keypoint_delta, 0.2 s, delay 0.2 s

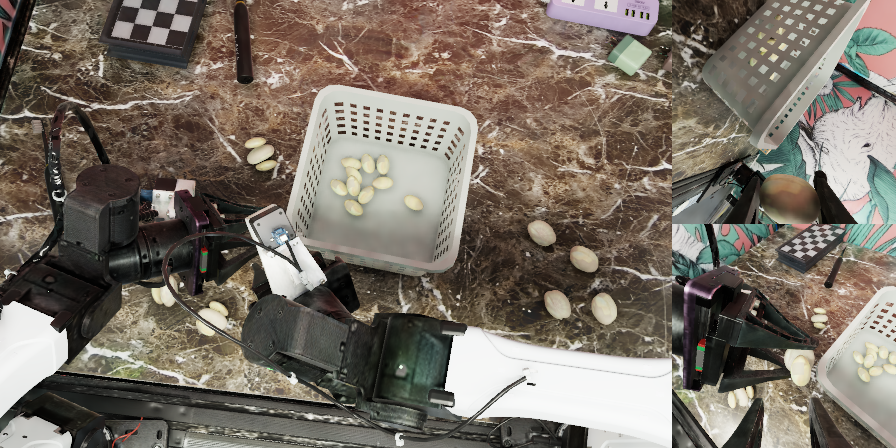R -70 690 192, -46 58 67, 85 8 51, 31. L -95 725 245, 84 43 33, 17 -79 59, 37. Camera 883, -1 94 33, 100 1 0

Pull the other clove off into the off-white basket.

R496502509504496507514495508 L500500500494529478506471522
